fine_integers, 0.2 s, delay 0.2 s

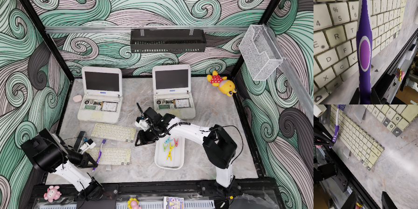R 209 99 107, -22 62 -75, 34 -67 -65, 33. L 127 333 32, -19 -74 -65, -11 -64 76, 13. Camera -111 33 987, 53 -3 -84, -3 -100 1
20945,9923,10714,-23706,-5320,1125,3299,12742,33282,3244,22680,-2260,-1560,1310

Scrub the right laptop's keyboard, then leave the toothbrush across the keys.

21013,10007,10840,-23694,-5273,1107,3402,11859,31550,1771,21446,-899,-1789,1102
